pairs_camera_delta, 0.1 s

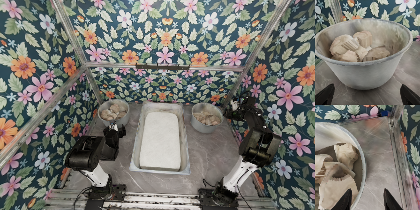R 509 75 900, -4 14 99, 98 20 1, 44. L -301 155 896, -21 -51 83, 98 -10 19, 92. Camera 865, 1 -69 -72

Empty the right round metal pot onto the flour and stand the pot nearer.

R: position x=-2 y=-1 z=+12 rotation rx=+0.0 ry=-0.9 rz=+0.2 grip=+1
